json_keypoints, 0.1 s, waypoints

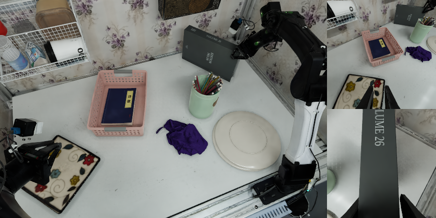R 511 -385 152, 47 31 -83, 53 -85 -1, 54. L 267 337 271, 66 -56 -50, -64 -77 2, 15. Camera -50 161 779, 53 -20 -83, -36 -93 0
{"right": {"points": [454.4, -421.9, 251.7, 491.4, -353.6, 153.0, 530.6, -416.3, 152.0]}, "left": {"points": [187.7, 404.1, 331.4, 255.5, 323.6, 271.3, 277.9, 350.3, 270.7]}}

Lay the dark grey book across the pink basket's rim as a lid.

{"right": {"points": [455.0, -423.5, 251.3, 502.2, -371.3, 152.8, 519.8, -398.6, 152.1]}, "left": {"points": [187.7, 403.0, 331.5, 255.3, 322.5, 270.8, 278.4, 350.4, 270.4]}}
